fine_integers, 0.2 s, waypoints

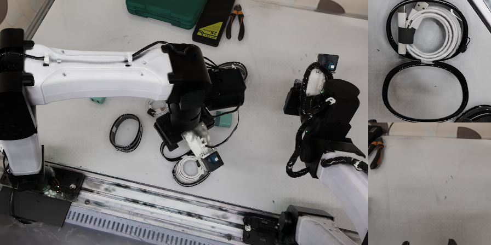R 340 -280 126, 91 6 -42, 7 -100 0, 28. L 152 -24 106, -1 4 -100, -72 70 4, 65. Camera -85 -81 698, 42 10 -90, 22 -98 0
33983,-27998,12626,-26182,-882,-16748,2778,15243,-2356,10598,-12185,28884,649,6463

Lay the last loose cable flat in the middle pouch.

33984,-27996,12605,-26184,-880,-16744,2790,18188,534,12352,-11690,29145,266,8246
